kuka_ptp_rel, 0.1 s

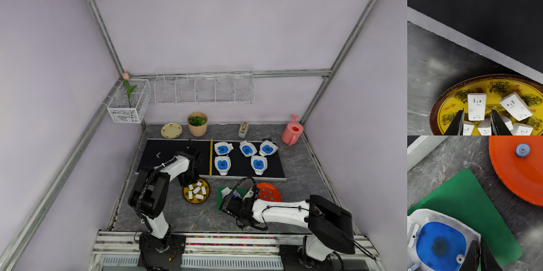R joints 70 101 54 -37 31 102, 189 -51 34, 52 -10 -85, -50 -84 -21, 5. L joints -17 98 59 -51 0 -44, 272 220 38, -1 0 -100, 45 -89 -1, 28. Camera -100 89 894, 64 8 -76, 9 -100 -3

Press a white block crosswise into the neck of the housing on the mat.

R: PTP_REL {A1 0.01, A2 -0.13, A3 -0.04, A4 -0.03, A5 0.01, A6 0.01}
R: GRIP(0.0)
L: PTP_REL {A1 -0.02, A2 0.29, A3 -0.38, A4 0.63, A5 0.00, A6 -0.01}
L: GRIP(28.1)
